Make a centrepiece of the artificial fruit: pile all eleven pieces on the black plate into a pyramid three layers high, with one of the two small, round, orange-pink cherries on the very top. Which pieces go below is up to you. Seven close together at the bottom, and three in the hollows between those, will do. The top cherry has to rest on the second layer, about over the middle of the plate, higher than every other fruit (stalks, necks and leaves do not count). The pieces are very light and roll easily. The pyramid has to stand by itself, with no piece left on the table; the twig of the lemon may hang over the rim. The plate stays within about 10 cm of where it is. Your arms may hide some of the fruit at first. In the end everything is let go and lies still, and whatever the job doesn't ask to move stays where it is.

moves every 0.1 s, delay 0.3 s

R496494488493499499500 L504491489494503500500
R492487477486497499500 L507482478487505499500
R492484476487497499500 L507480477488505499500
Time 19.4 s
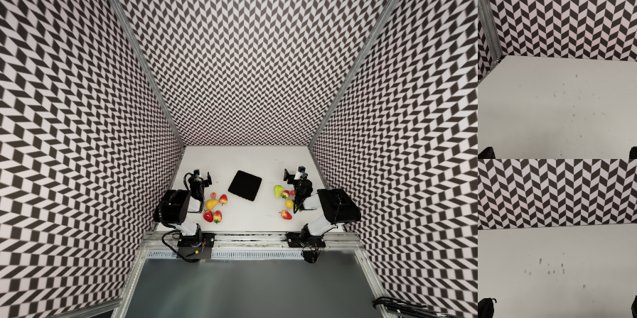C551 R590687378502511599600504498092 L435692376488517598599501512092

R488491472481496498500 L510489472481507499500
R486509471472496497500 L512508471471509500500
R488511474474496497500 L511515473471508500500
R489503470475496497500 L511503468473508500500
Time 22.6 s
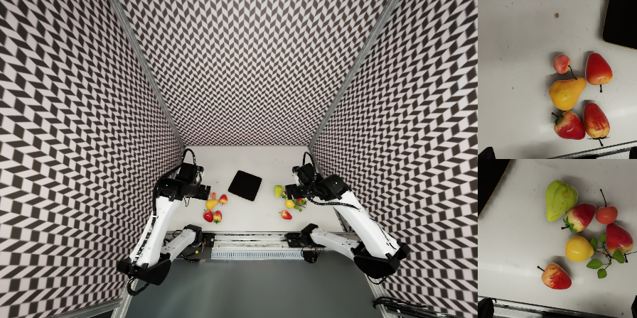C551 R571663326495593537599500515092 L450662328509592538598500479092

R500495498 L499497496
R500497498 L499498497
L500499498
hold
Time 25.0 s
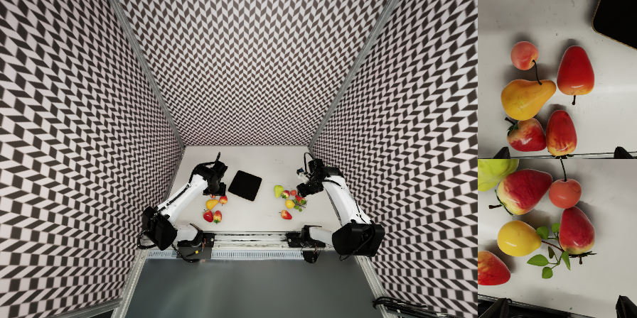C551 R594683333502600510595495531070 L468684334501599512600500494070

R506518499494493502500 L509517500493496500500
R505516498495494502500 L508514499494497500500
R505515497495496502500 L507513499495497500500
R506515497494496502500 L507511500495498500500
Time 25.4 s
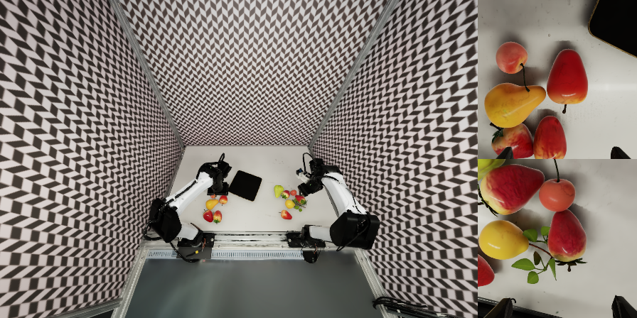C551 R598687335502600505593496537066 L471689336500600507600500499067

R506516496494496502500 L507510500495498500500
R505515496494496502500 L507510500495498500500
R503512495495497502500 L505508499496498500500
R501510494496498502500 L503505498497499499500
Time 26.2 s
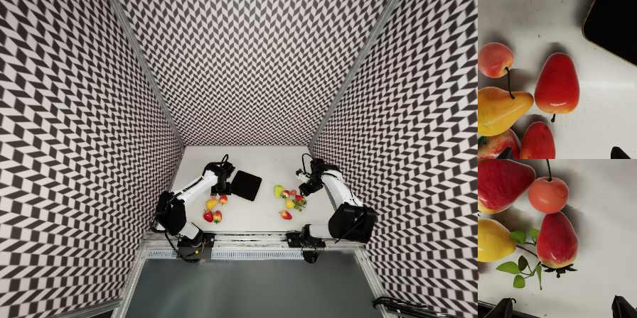C551 R601691337502600502591497542066 L474693337500600502600500502067

R499508494496499502500 L500504498
R499505495497500502500 L499503498
R498502498 L499502498
hold
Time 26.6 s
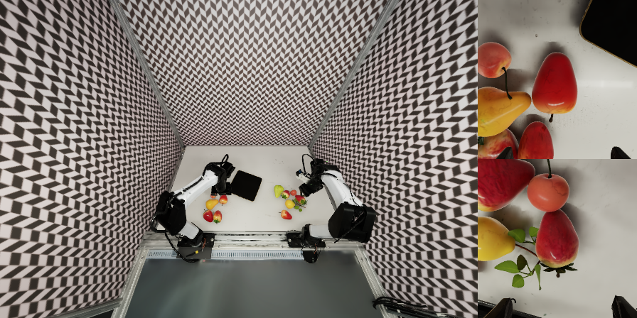C551 R601692336502600500590498543066 L475693337500600502600500502067

R498500500
L499501499
hold
hold
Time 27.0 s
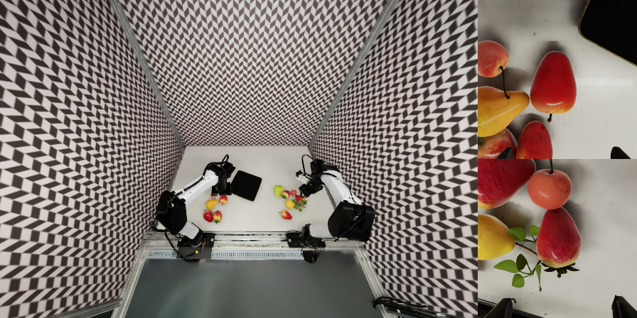C551 R601693336501600499590499543066 L475694337501600501600499502067

hold
hold
hold
R500511499500499500500
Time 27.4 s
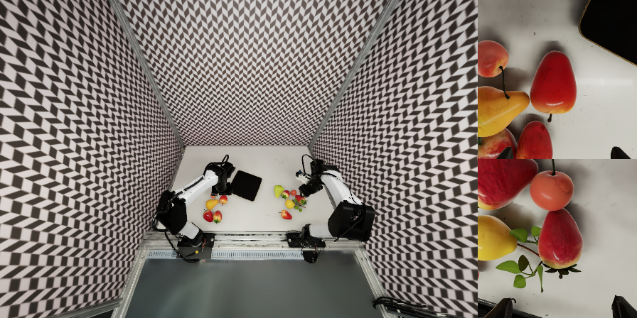C551 R601693336500600499590500543066 L475694337500600501600500502067

R500522498
R501531497501497500500
R501533501502497500500
R502534506504497499500
R502535510504498499500
R502530510504499499500
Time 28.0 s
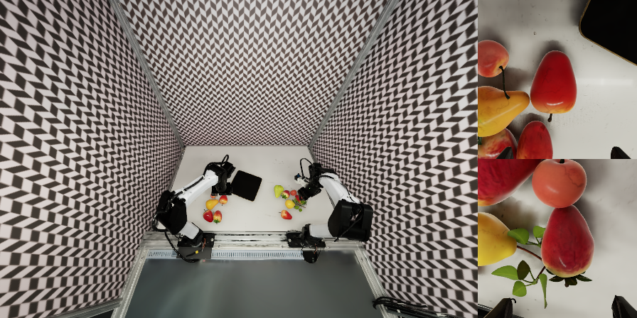C551 R600700333500600496590502544065 L475694337500600500600500502067

R502524511505499499500
R502515511505499499500
R502510510505499499500
R501507508503499499500
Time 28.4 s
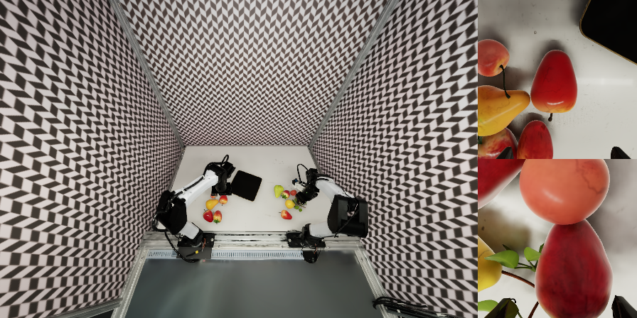C551 R600711332499600495589503545065 L475694336500600500600500502067

R501505506
R501503504
R500502503
R500501502501499500495
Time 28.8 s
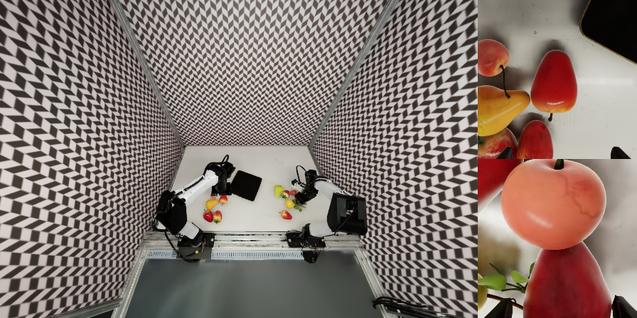C551 R601715334500600498589501545065 L475694336500600500600500502067

R500501501501499500495
R500501501501499500494
R500500501500500500494
R500500501501500500494
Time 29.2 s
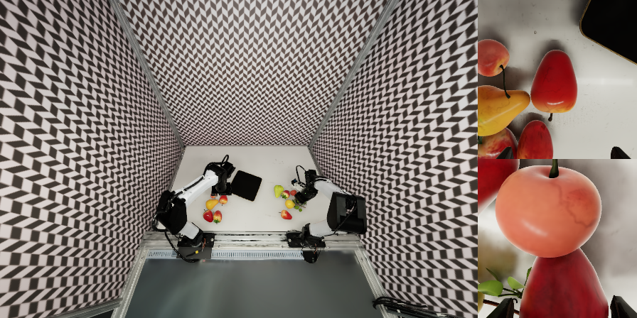C551 R601715335500600499589500545063 L475694336500600500600500502067

R500499501500500500494
R500499501500500500494
R500499500500500500494
R500499500500500500494
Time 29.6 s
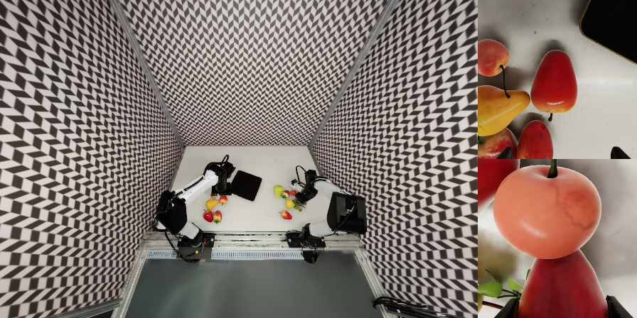C551 R601715335500600499589500546054 L475694336500600500600500502067

R500499500500500500495
R500499500500500500507
R500477500
R500454500
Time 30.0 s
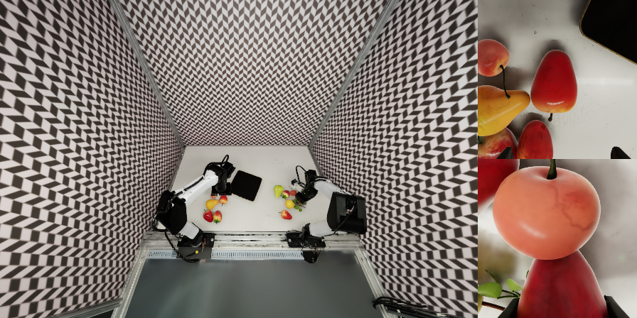C551 R601715335500600499589500546052 L475694336500600500600500502067

R499445502501493501500
R497447502501485502500
R488462497498479503500
R480473497496476504500
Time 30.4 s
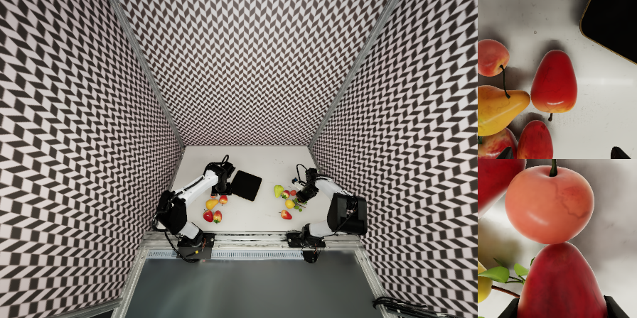C551 R601712335500600498589501546051 L475694336500600500600500502067

R469480504498474505500
R461484511499473505500
R471491508499481504500
R471493510499482503500
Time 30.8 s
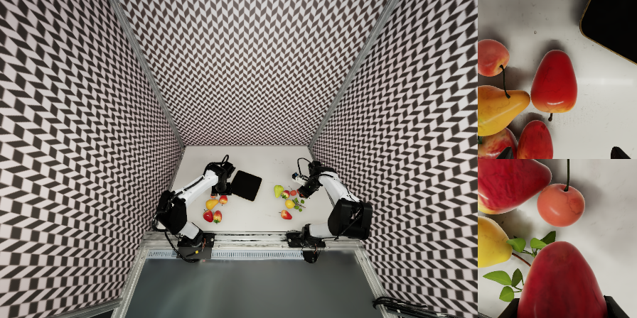C551 R598697338498600501579501561051 L475694336500600500600500502067

R468491512500481503500
R473492512500484503500
R469491514501483504500
R468491514501482504500
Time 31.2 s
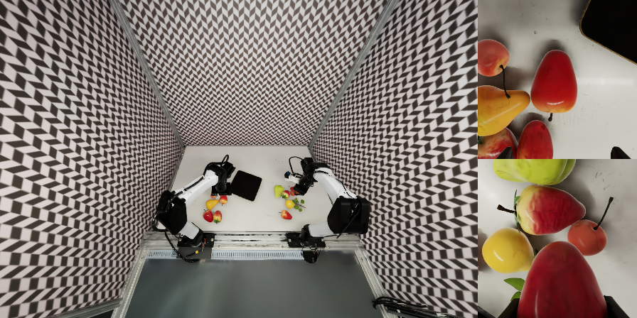C551 R589694342495600500563503577051 L475694336500600500600500502067

R473492512501485503500
R469492513501482504500
R467492514500481504500
R472493512500484503500
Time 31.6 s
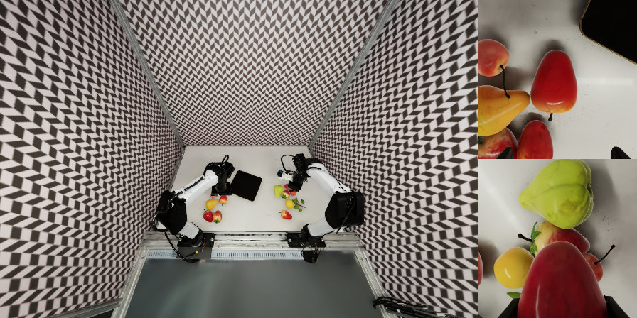C551 R579692347492600500548504588051 L475694336500600500600500502067

R468493513501482503500
R467492512500481503500
R473493510500484503500
R469494512501483504500
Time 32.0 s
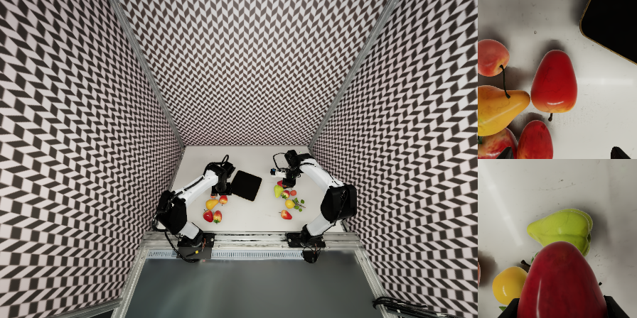C551 R571691352489599499532504595051 L475694336500600500600500502067

R468495511501481504500
R472495510501484503500
R467496512502482504500
R466496512502480504500
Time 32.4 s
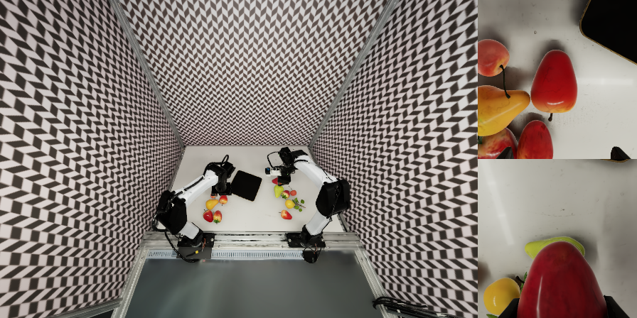C551 R563690355487599499518504598051 L475694336500600500600500502067

R472496510502484504500
R468497511502482504500
R466497511502480504500
R471497511502484503500
